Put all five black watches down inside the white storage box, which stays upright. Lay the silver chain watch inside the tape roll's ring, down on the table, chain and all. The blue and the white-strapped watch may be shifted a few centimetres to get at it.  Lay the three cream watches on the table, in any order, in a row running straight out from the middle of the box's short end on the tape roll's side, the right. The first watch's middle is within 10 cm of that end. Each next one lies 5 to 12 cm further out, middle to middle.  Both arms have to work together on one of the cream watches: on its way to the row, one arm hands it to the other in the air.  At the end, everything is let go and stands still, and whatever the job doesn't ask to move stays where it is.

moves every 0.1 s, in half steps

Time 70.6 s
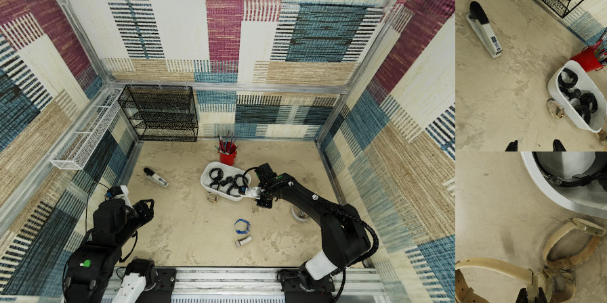C551 R539711340484597517520486597007 L431663316510561579581449529025

R635478525507490505494
R636480534512496505494
R633482541515502503494
R595504532513502502494
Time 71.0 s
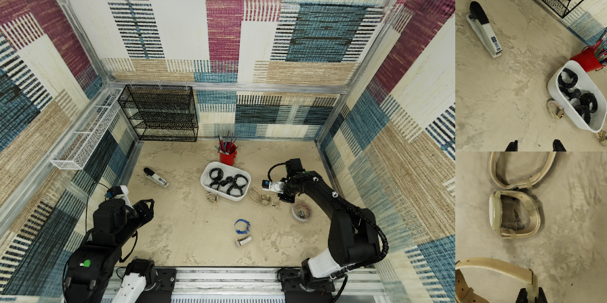C551 R565711347485596522527483595007 L431663316510561579581449529025

R557528521511500503494
R518550504504494503494
R497562495497492504494
R492554490496494505494
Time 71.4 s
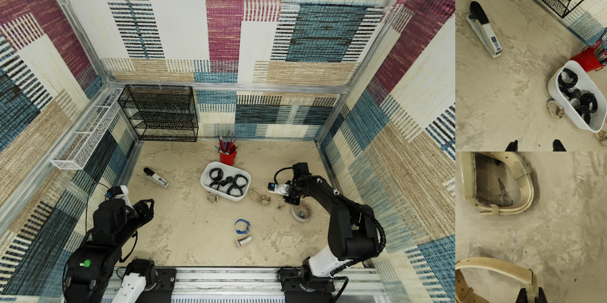C551 R570720347485597521526483595007 L431663316510561579581449529025

R494542490497498504494
R494522494
R496506500
R495500503
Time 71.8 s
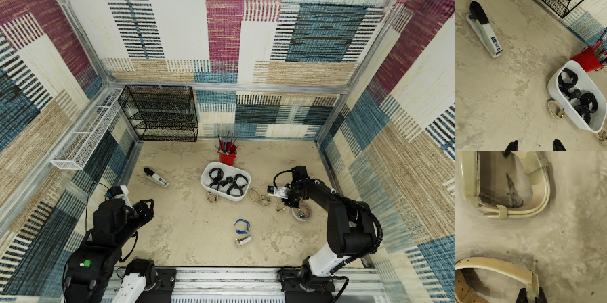C551 R570724346484597520526484595007 L431663316510561579581449529025

R495500503
R495500503
R495500503
R495500503
R495500503
R495500503
R497500502
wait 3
R498500501501500502514
R498498501500500500514
R500498500500500500511
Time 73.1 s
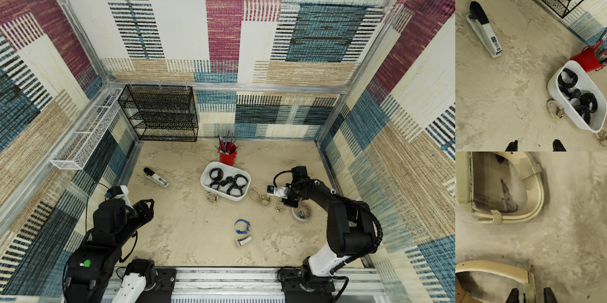C551 R569724347483596522526482595020 L431663316510561579581449529025

R502498495
R502498492
R502498492
R503482473487500498500
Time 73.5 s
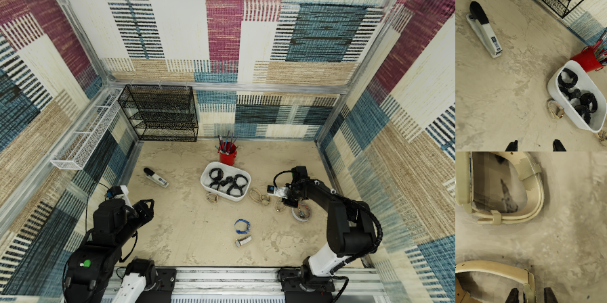C551 R569724346483596522526483595020 L431663316510561579581449529025

R503466457481500499500
R504436466488500500500
R505410481499500498500
R503402498511500499500
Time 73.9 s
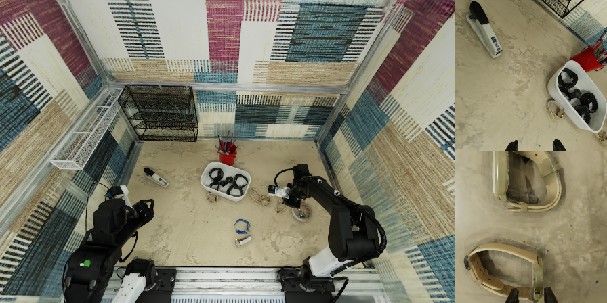C551 R569717343483597516526488596020 L431663316510561579581449529025

R502408508513500499500
R502440503508500498500
R503466501
R503480496
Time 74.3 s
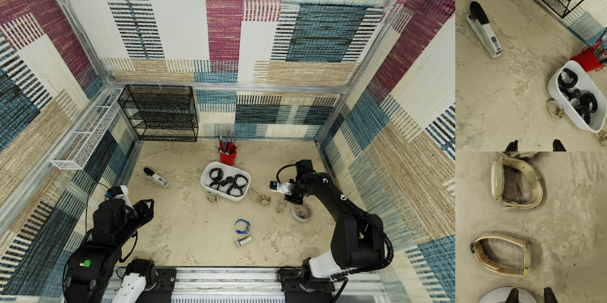C551 R569710343483597519526486596020 L431663316510561579581449529025

R504482500
R504482503
R503482505506500499500
R503482505506500499500
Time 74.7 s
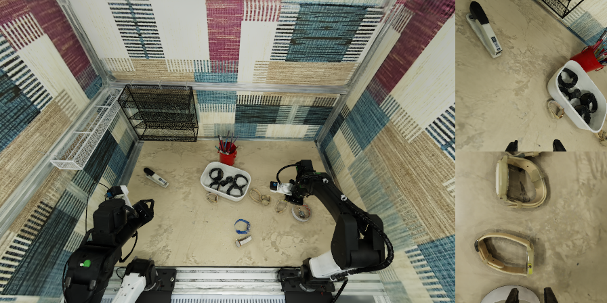C551 R569709343483597519526486596020 L431663316510561579581449529025

R504484507506500499500
R503490505
R504498503
hold
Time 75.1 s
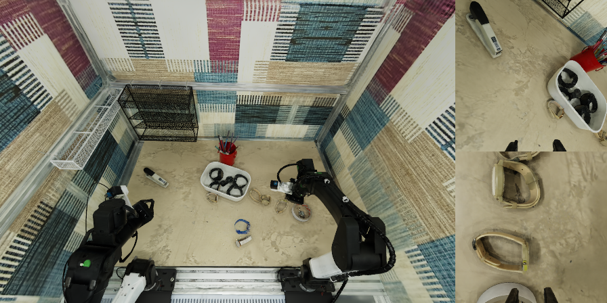C551 R569707343483596521526484595020 L431663316510561579581449529025

hold
hold
hold
hold
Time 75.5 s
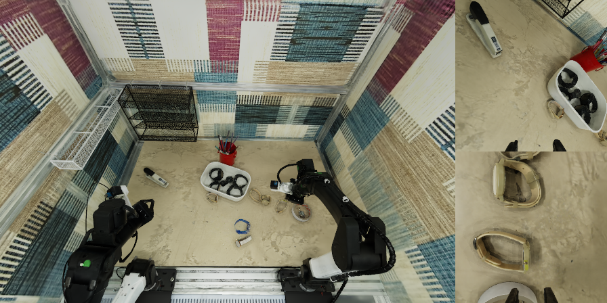C551 R569707343483596521526484595020 L431663316510561579581449529025

hold
hold
hold
hold
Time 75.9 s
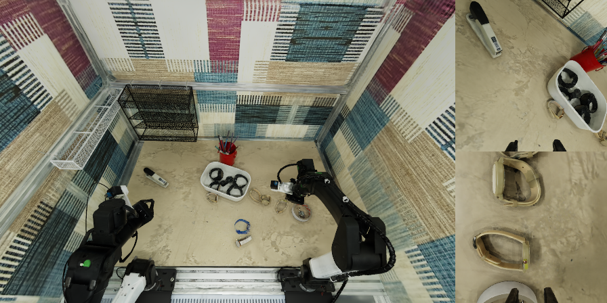C551 R569707343483596521526484595020 L431663316510561579581449529025

hold
hold
hold
hold
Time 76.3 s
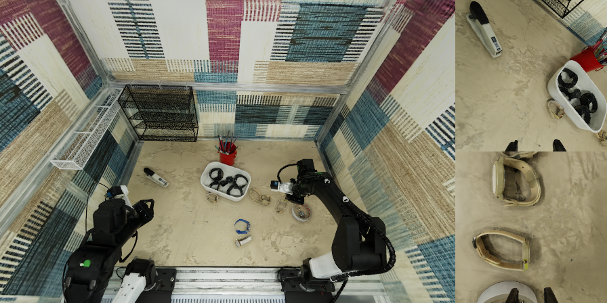C551 R569707343483596521526484595020 L431663316510561579581449529025

done
